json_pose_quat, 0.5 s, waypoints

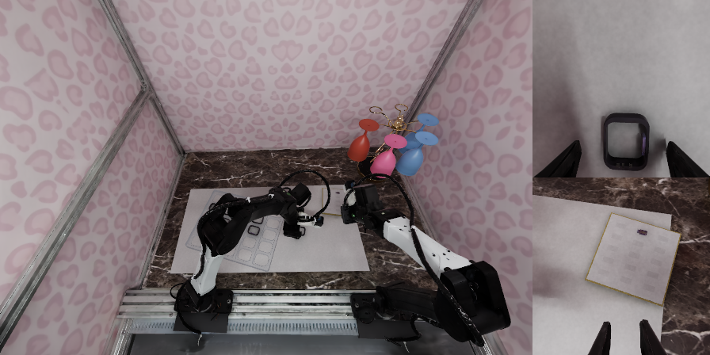R 315 -221 108, 57 12 -81, 22 -98 1, 27. L 275 -37 21, -3 -30 -95, -99 17 -2, 75. Camera -117 36 887, 60 6 -79, 4 -100 -5
{"right": {"position": [0.315, -0.221, 0.108], "rotation": [0.030, -0.946, -0.104, -0.306], "gripper": 0.027}, "left": {"position": [0.275, -0.037, 0.021], "rotation": [0.108, 0.637, -0.756, 0.105], "gripper": 0.075}}

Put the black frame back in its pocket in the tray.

{"right": {"gripper": 0.029}, "left": {"position": [0.272, -0.039, 0.022], "rotation": [0.133, 0.630, -0.758, 0.103], "gripper": 0.076}}
